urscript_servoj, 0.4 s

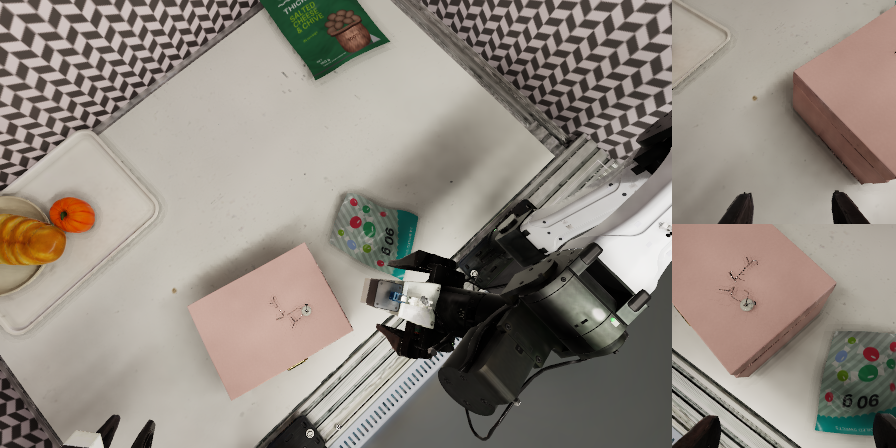R joints 89 68 64 -60 33 46, 96 -43 217, 53 35 -77, 57 -82 2, 81. L joints 49 74 60 -87 51 105, 208 346 196, 50 -60 -62, -76 -64 0, 43. Camera 155 17 752, 13 -13 -98, -67 -74 1
servoj([1.5561, 1.1799, 1.1165, -1.0537, 0.5685, 0.8051]) # right
rq_move(23) # right
servoj([0.8582, 1.2999, 1.0526, -1.5198, 0.8885, 1.8310]) # left
rq_move(132) # left

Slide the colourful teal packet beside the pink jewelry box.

servoj([1.5670, 1.1647, 1.1170, -1.0349, 0.6078, 0.8054]) # right
rq_move(27) # right
rq_move(130) # left
